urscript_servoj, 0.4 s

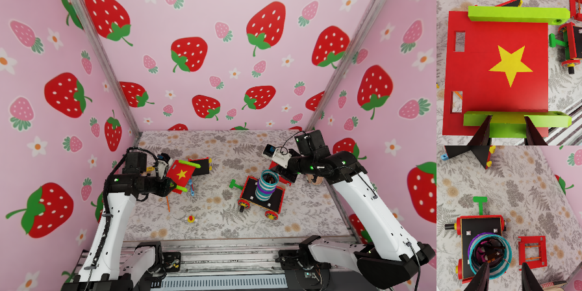R joints 25 69 86 -68 -5 -40, 259 -170 306, 53 36 -77, 81 -48 34, 34. L joints 2 59 64 -67 26 16, 230 240 225, 44 -43 -79, -42 -87 25, 32. Camera -132 66 863, 67 -2 -74, -2 -100 1
servoj([0.4423, 1.2031, 1.5083, -1.1940, -0.0941, -0.6938]) # right
rq_move(164) # right
servoj([0.0278, 1.0284, 1.1184, -1.1621, 0.4557, 0.2873]) # left
rq_move(171) # left

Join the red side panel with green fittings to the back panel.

servoj([0.5530, 1.1909, 1.4506, -1.0628, -0.0262, -0.8511]) # right
rq_move(163) # right
servoj([-0.1875, 1.1659, 1.3019, -1.1234, 0.4825, 0.1154]) # left
rq_move(255) # left
